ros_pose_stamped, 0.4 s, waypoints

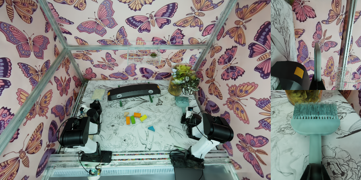R 346 -362 27, 87 -5 -49, -5 -100 3, 19. L 361 369 165, 97 23 -2, 2 0 100, 3. Camera -118 43 898, 63 3 -77, 5 -100 1
right_pose: {position: {x: 0.3463, y: -0.3615, z: 0.0269}, orientation: {x: 0.863, y: -0.013, z: 0.505, w: 0.023}}
right_gripper: {position: 0.0189}
left_pose: {position: {x: 0.3612, y: 0.3687, z: 0.1649}, orientation: {x: 0.445, y: 0.560, z: 0.550, w: 0.431}}
left_gripper: {position: 0.0030}

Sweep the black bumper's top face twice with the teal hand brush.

right_pose: {position: {x: 0.3411, y: -0.3558, z: 0.0194}, orientation: {x: 0.866, y: -0.013, z: 0.499, w: 0.008}}
right_gripper: {position: 0.0000}
left_pose: {position: {x: 0.3612, y: 0.3687, z: 0.1651}, orientation: {x: 0.445, y: 0.560, z: 0.550, w: 0.431}}
left_gripper: {position: 0.0000}
